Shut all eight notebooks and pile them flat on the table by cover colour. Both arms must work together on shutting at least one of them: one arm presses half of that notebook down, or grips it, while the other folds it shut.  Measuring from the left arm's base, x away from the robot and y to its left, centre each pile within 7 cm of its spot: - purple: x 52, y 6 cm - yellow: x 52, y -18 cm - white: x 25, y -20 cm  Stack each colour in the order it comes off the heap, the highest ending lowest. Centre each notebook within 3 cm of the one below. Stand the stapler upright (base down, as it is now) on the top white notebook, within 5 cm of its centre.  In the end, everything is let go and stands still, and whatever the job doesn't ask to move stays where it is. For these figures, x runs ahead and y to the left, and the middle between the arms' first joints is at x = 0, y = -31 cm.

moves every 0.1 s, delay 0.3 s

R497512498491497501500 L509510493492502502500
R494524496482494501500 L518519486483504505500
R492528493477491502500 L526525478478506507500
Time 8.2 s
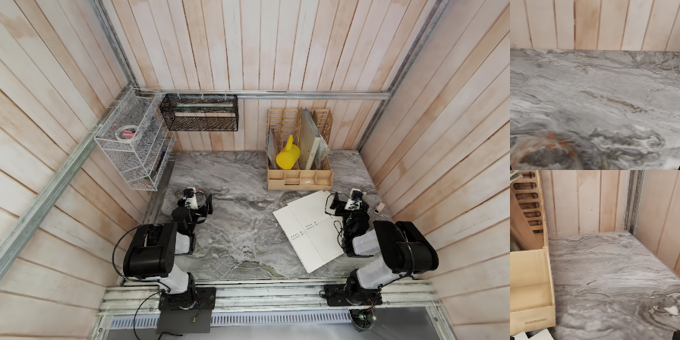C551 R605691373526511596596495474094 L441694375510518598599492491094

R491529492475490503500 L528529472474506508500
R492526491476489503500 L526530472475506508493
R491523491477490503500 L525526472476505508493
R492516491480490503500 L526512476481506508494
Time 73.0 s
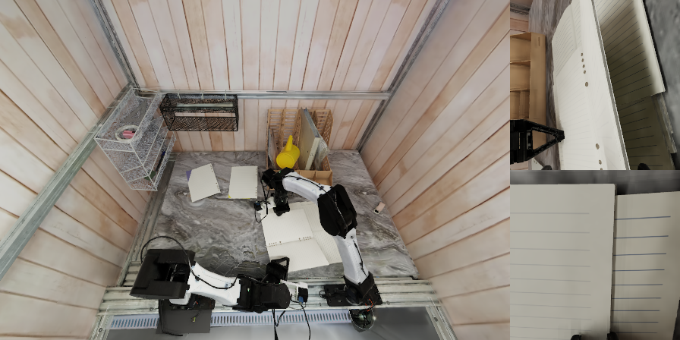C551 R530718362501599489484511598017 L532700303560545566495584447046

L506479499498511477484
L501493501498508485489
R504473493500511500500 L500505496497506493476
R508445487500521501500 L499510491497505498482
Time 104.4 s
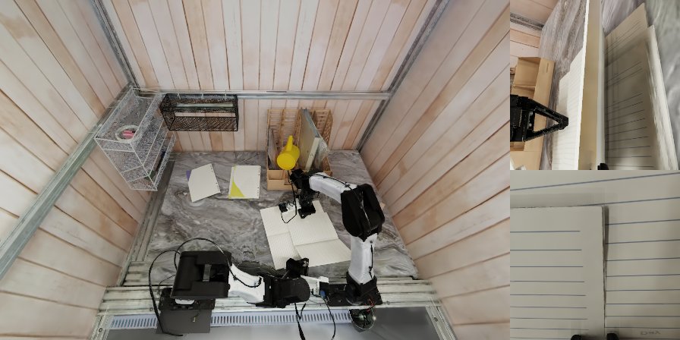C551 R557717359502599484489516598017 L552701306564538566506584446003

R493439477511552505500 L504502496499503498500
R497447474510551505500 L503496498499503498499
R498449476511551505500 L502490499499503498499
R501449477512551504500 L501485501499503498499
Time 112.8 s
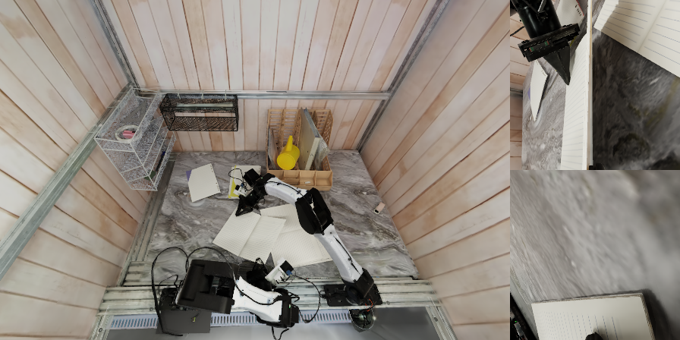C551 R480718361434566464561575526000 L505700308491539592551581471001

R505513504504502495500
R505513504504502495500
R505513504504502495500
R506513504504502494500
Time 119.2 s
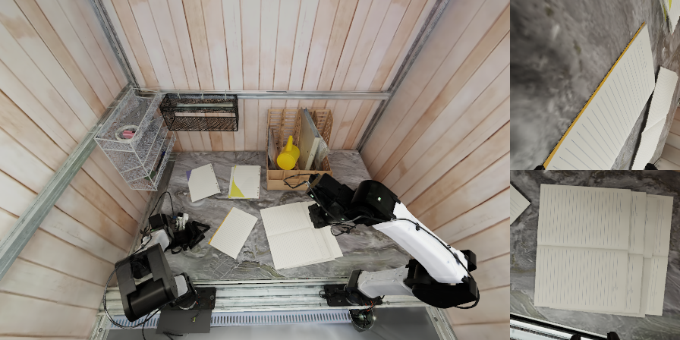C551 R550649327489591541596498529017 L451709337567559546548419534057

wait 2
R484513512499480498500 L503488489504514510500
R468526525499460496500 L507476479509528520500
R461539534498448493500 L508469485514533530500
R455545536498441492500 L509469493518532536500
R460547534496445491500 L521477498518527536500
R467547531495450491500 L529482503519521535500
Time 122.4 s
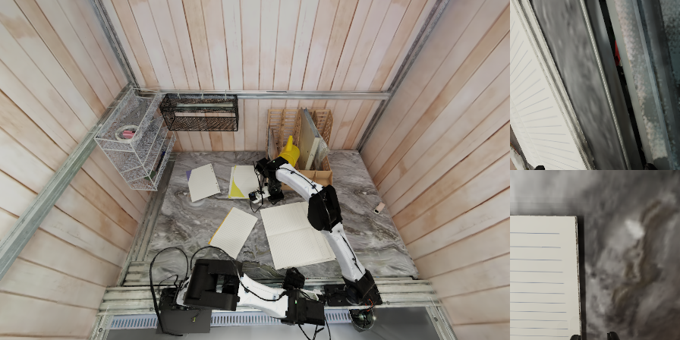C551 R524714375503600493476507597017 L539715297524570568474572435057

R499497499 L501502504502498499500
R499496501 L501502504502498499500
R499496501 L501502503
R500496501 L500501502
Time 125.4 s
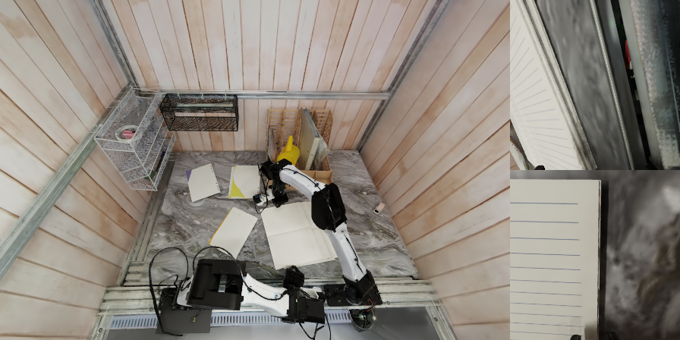C551 R530718374503599490477511597017 L539716299523568570476573436057

R499514492
R499514487
R500515483
R501516480497499497500
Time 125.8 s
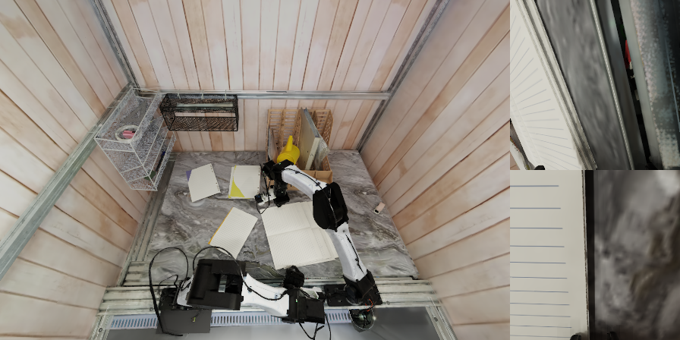C551 R531719375502600492478508597017 L539716299523568570476573436057

R501516479496499497500
R502517479494500497500
R503517477492500496500
R504518470490501496500
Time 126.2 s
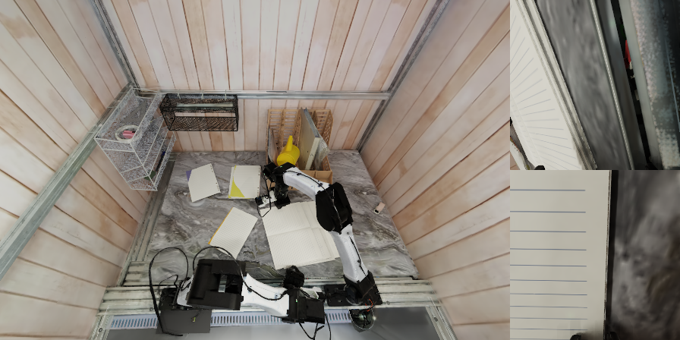C551 R531719372500600494476506597017 L539716299523568570476573436057

R505518461489500495500
R506518456489500495500
R506518458490500495500
R505518464491501496500
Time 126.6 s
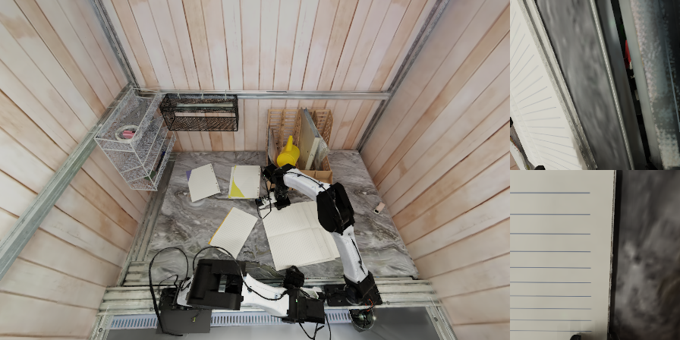C551 R531719370500600494476506597017 L539716299523568570476573436057

R504518472492501497500
R504518474492501497500
R505518473492501496500
R505518471492501496500
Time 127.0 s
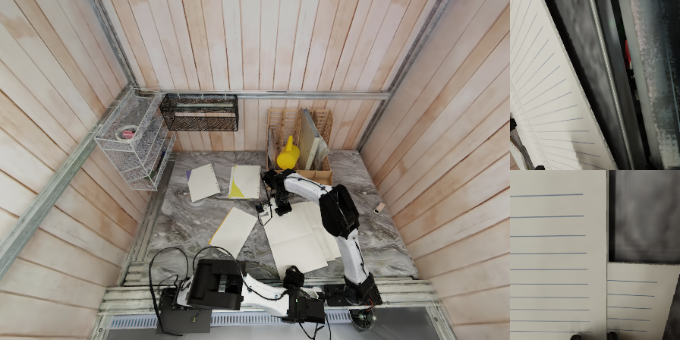C551 R532719363501600492475508597017 L539716299523568570476573436057

R505518470491501496500
R506518468491500495500
R506519466490500495500
R506519467489500494500
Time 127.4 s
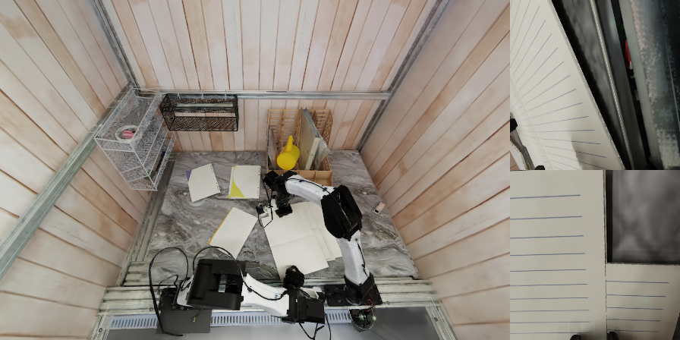C551 R532719361500600494476506597017 L539716299523568570476573436057

R506519467487500494500
R507519467487500494500
R506520467487499494500
R500500500500500500500
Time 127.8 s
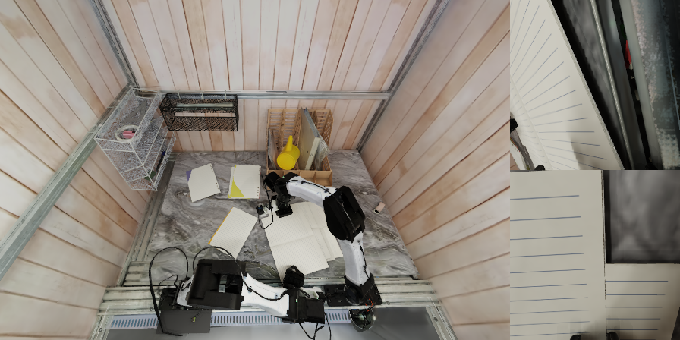C551 R532719361499600497477503597017 L539716299523568570477573436057

hold
hold
R500501498
R500501498
R500501498
R500501498
R500501498
hold
R500501498
hold
R500501498
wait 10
L501490500501501499500
L502481500502502497500
L509468501503503488500
L516455503505505479500
L517444505506506472500
L518436507507505467500
L514438509508505467495
L509442511507504468495
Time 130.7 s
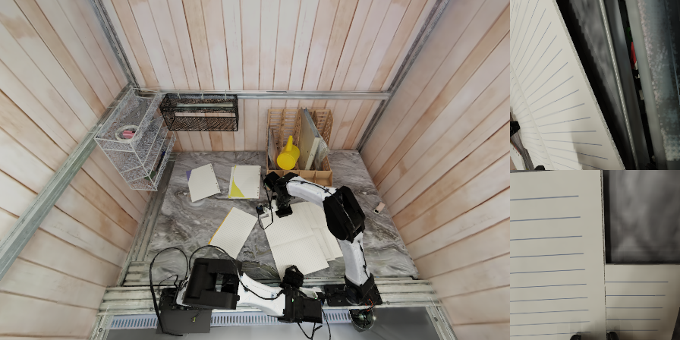C551 R531719361499600497477503597017 L539714299529566569480575437057

L506451512507503470487
L505457512506503471489
R501501502 L506462512506502473482
R501501502 L506464513505503474488
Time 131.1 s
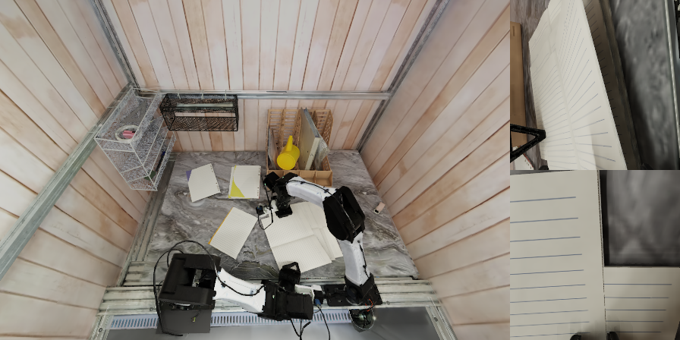C551 R531719361499600496476503597017 L540704300549554569495580440050

R501501502 L502474515504501480482
R501501502 L497485517503500485488
R505476495499509500500 L496493509502500492476
R509451489498518500500 L497500502501500498482
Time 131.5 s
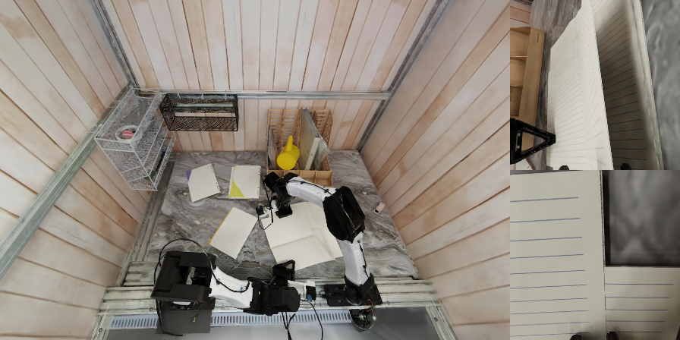C551 R531719360499600496476504597017 L538703304557543570506583444027

R510435485502533504500 L501497498500501499495
R509428484506544508500 L501496498
R513435481508549509500 L500496499
R517446476506549508500 L500496499
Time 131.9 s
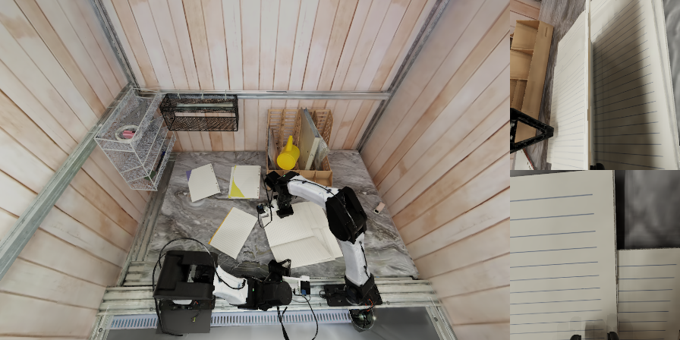C551 R533713358500600495486505599017 L535704307558539571511583445001

R520455472505548506500 L499490500
R521457471505547505500 L498485501
R523456472507547505500 L497480503
R526455475508547504500 L497475504
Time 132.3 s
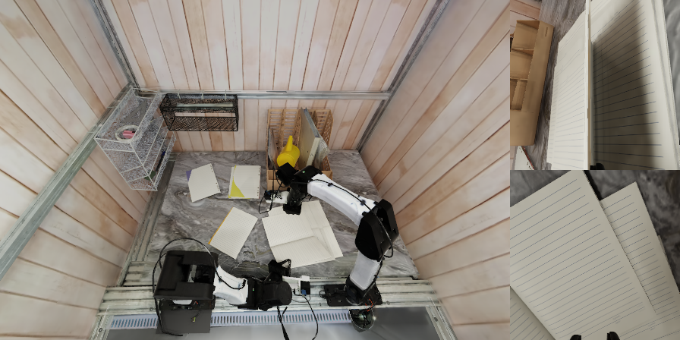C551 R537691351490599506529498596017 L535704307558539571511583445001

R528455476509548503500 L499477504
R529456477510548503500 L502479502501501497499
R530455478511549502500 L505481501501501496499
R531450480514549503500 L506481501501501495499
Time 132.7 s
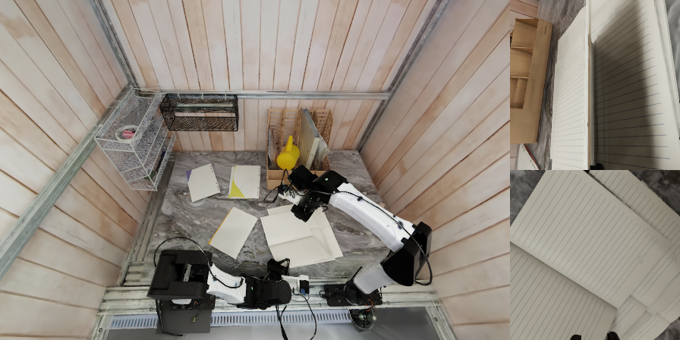C551 R544676340488598515567497574017 L534703308557541571508583445001

R514444485516534508500 L506481501501501495499
R498441487517519512500 L506481501501501495499
R494459496513510509500 L506482500501500494499
R497477504509507505500 L506485500500500495499
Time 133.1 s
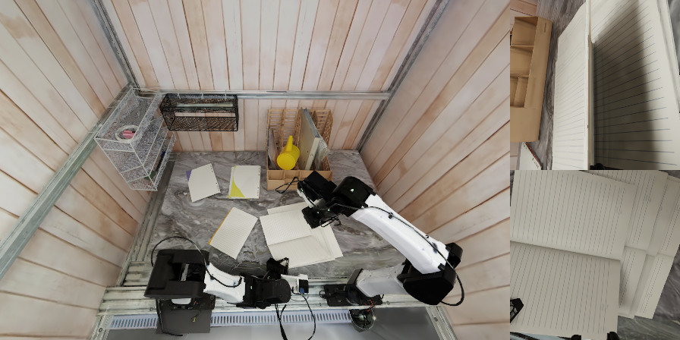C551 R551662329494596526591495541017 L533703308557542571507583445001

R501492510506506501500 L505490500500500496499
R500495511506505500500 L503494500
R499494512506504500500 L501498500
R498494512506503500500
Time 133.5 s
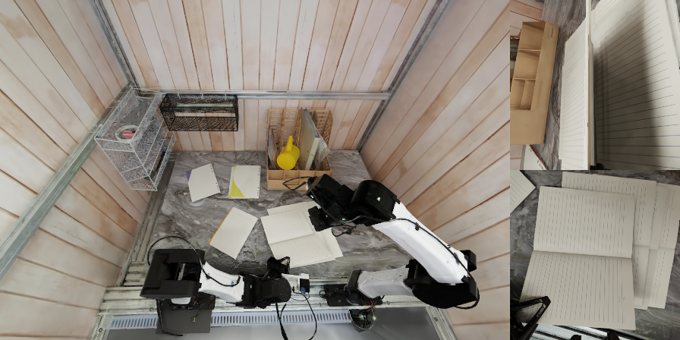C551 R550651324488593535595500533017 L534699308558540571509583445001

R498494511506502501500
R496495509505501501500
R496497507503501502500
R496497504
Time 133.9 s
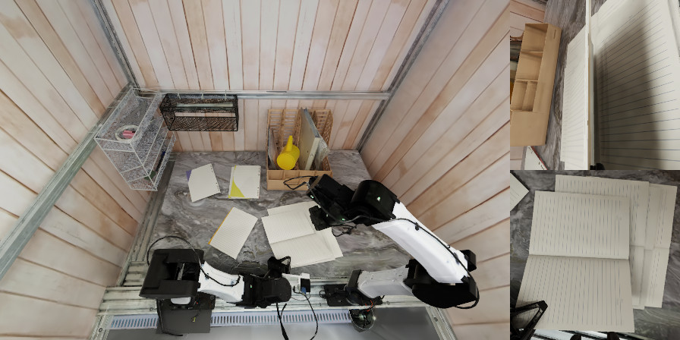C551 R551650325490592537595498530017 L534698308559539571510583445001

R497498502
R498499501
hold
hold
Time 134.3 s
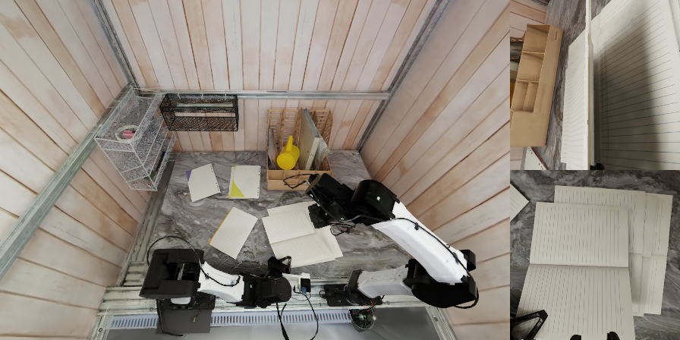C551 R550650327490591540596498529017 L535698308559539571511583445001

hold
L486486505503494505499
L472472509507488511499
L460461512509481510499
L453460515509476509499
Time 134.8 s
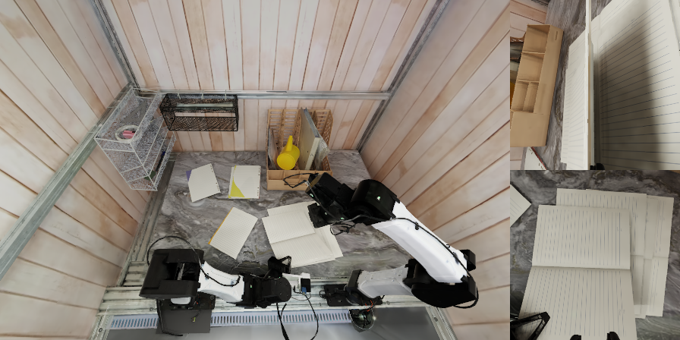C551 R550649327489591540596498529017 L535698308559539571510583446001

L454474511506476507499
L457484510504476506499
L461490507503478503499
L463490506502480500499
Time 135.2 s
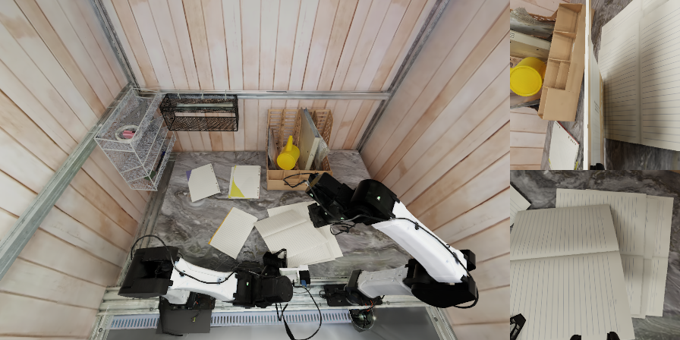C551 R550649327489591540596498529017 L528684311547536581518586451001

L465491505502481500499
L466491505502482500499
L469491505503483501499
L469493505504484503499
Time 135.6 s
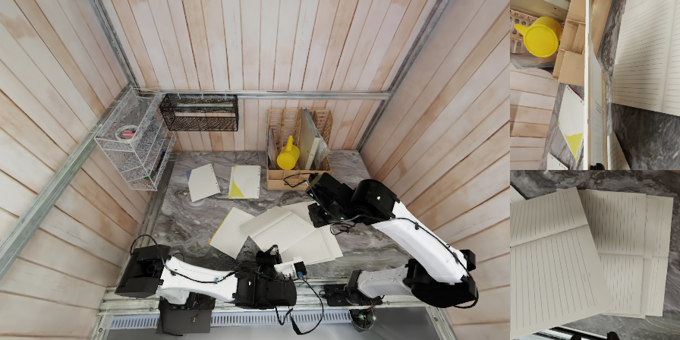C551 R550649327489591540596498529017 L519679313532537587528584454001

L469496505504485505499
L469495504504485506499
L469491504504484506499
L469489505504484506499
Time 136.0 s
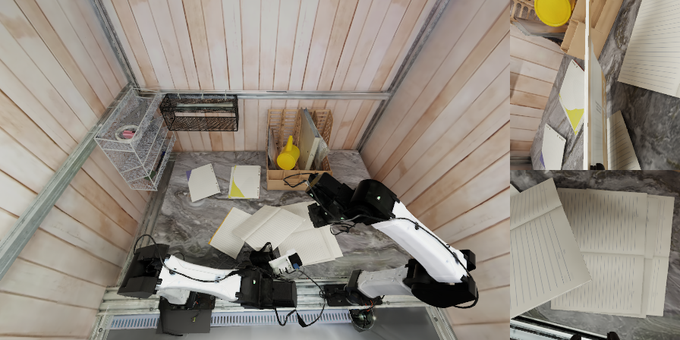C551 R550649327489591540596499529017 L513676314520538590540581457001

L467488505504483504499
L466489506504482502499
L473500505502481499499
L479511505500480497499
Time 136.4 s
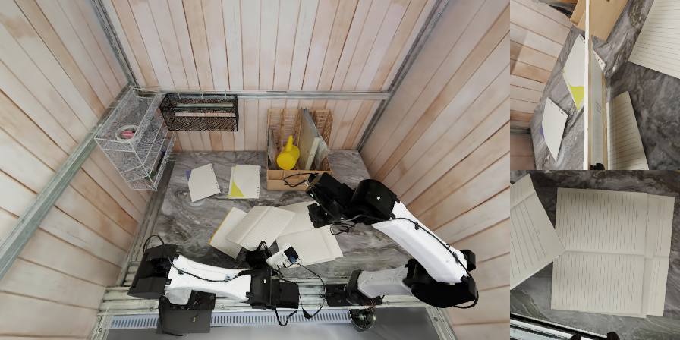C551 R550649327489591540596499529017 L508675314507540591549578461001

L498530502496486493499
L515542498493493490499
L523548495492499487499
L523551495493502486499
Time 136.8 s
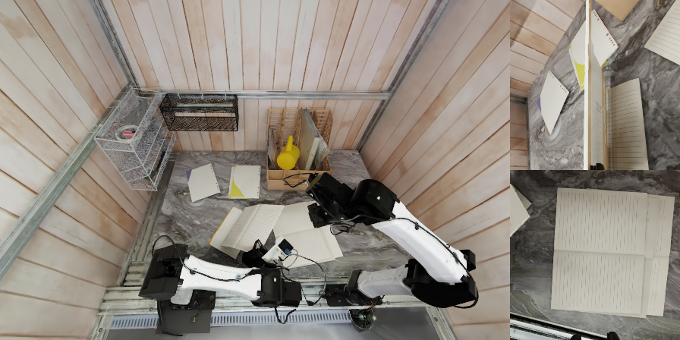C551 R550649327489591540596499529017 L504676315495542591563572470001

L513549495491504492499
L506546495490506496499
L492522500487508493499
L482498504485509486499
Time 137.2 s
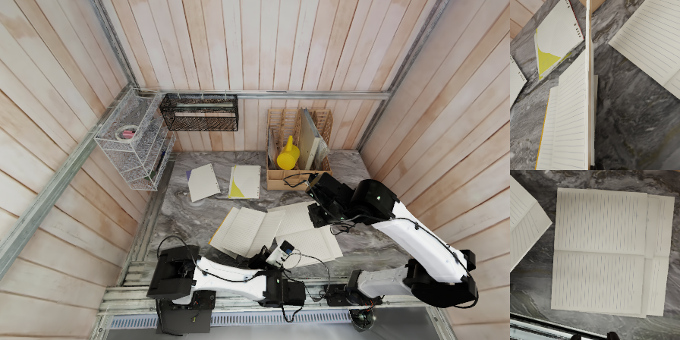C551 R550649327489591540596499529017 L511688314501550587576556466001

L476481506483508479499
L477481505483508476499
L477495501483510479499
L477506498482512481499
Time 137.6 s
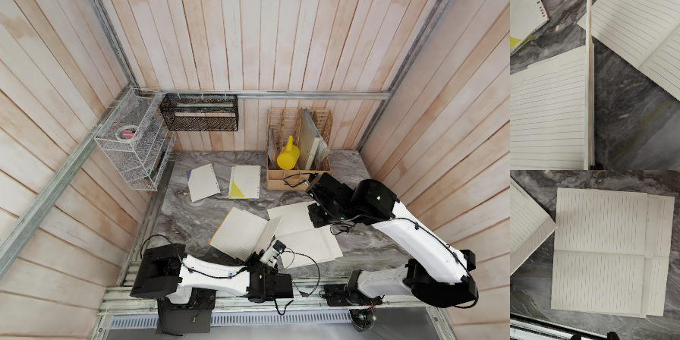C551 R550649327489591540596499529017 L508694314514561578581538456001

L478509497482511482499
L480508497483511481499
L484508496485510482499
L486510495486510484499
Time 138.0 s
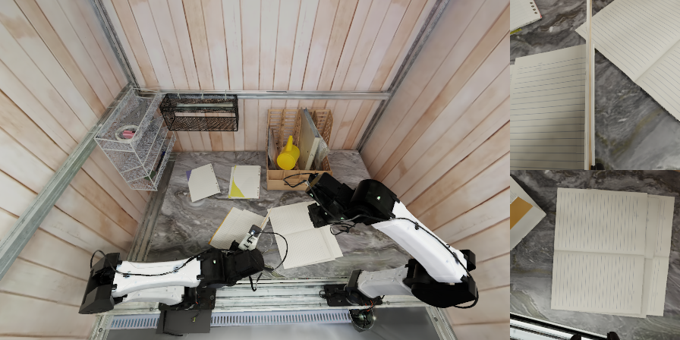C551 R550649327489591540596499529017 L499687318537564567586503450001

L491511494488510485499
L494511494489510485499
L496510493490510485499
L498508494491510485499
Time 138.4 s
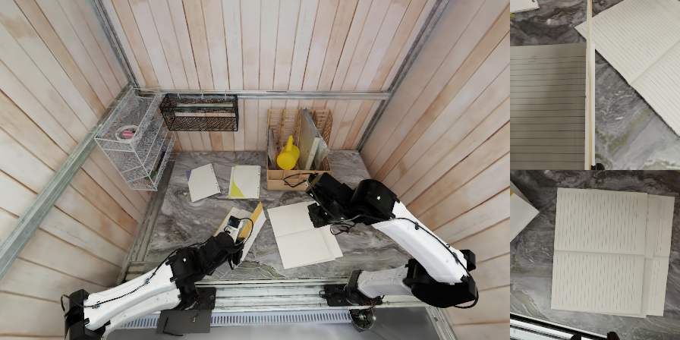C551 R550649327489591540596499529017 L490686321553561559583476451001

L499507495492510485499
L500508496492510484499
L501505496494512483499
L502501496496513482499
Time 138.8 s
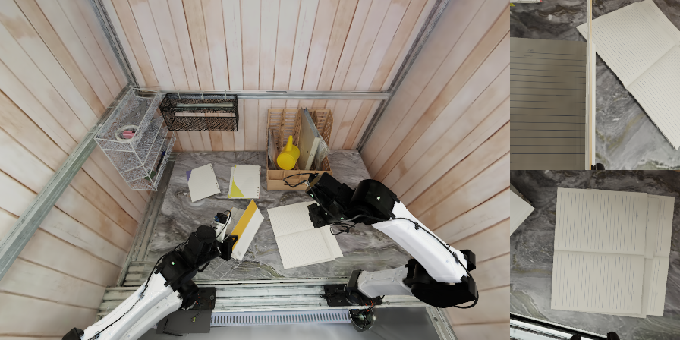C551 R550649327489591540596499529017 L485688323562556555578458454001

L500500498499513480499
L498501500500512480499
L489515503491503482499
L484525504483495484499
